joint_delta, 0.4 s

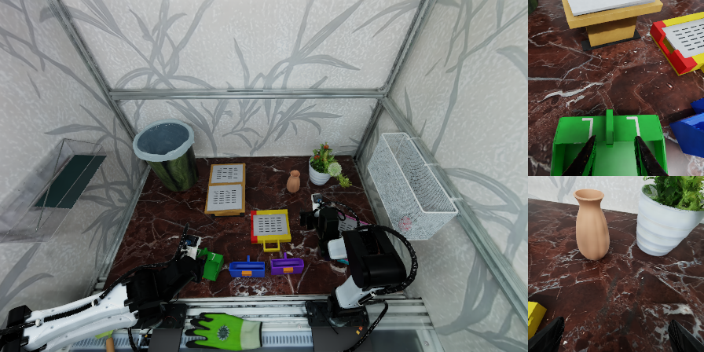R joints 5 92 19 48 1 -4, 376 -272 76, 90 7 -42, 12 -99 7, 91. L joints -62 36 16 -29 -32 -34, 171 166 98, 73 -25 -64, -29 -96 4, 34. Camera -116 -58 893, 64 -1 -77, -1 -100 0

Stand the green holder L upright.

L491499498477483492501
